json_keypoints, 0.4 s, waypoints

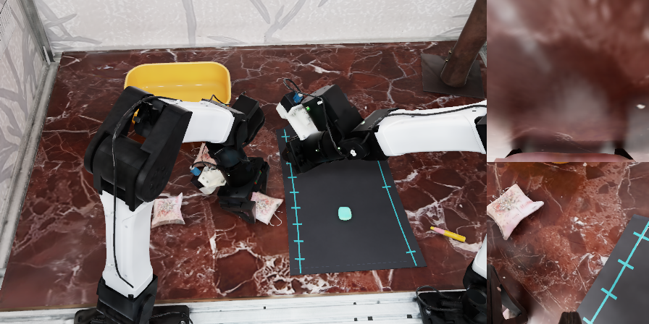R 317 3 75, 44 48 -76, 56 -81 -19, 1. L 240 74 15, -15 -34 -93, 92 -40 -1, 63. Camera -315 130 883, 61 -3 -79, -5 -100 0
{"right": {"points": [264.6, -54.7, 166.1, 311.2, 11.8, 77.1, 323.1, -5.2, 73.1]}, "left": {"points": [258.7, 114.8, 125.8, 278.4, 57.5, 14.2, 201.8, 90.6, 14.8]}}

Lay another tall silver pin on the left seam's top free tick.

{"right": {"points": [347.2, -41.5, 176.1, 363.9, -2.7, 63.3, 368.9, -21.6, 59.3]}, "left": {"points": [258.6, 114.7, 125.9, 268.4, 61.5, 14.4, 211.5, 86.1, 14.9]}}
